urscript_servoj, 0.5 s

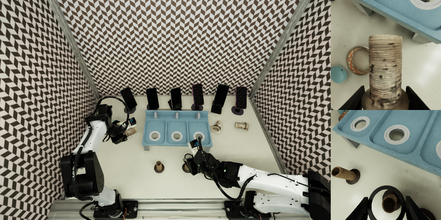R joints 62 67 35 -12 19 29, 201 -46 119, 60 44 -67, 47 -87 -15, 48. L joints 8 88 67 -53 17 69, 332 301 126, 30 -26 -92, -87 -47 -15, 56. Camera -117 67 892, 63 1 -78, 0 -100 -1
servoj([1.0754, 1.1660, 0.6080, -0.2160, 0.3367, 0.5057]) # right
rq_move(125) # right
servoj([0.1365, 1.5378, 1.1734, -0.9194, 0.2982, 1.2002]) # left
rq_move(102) # left

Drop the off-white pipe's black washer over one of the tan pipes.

servoj([1.1692, 1.1956, 0.5672, -0.1979, 0.4979, 0.5585]) # right
rq_move(169) # right
servoj([0.2094, 1.6673, 1.1942, -0.9458, 0.1937, 1.3313]) # left
rq_move(152) # left
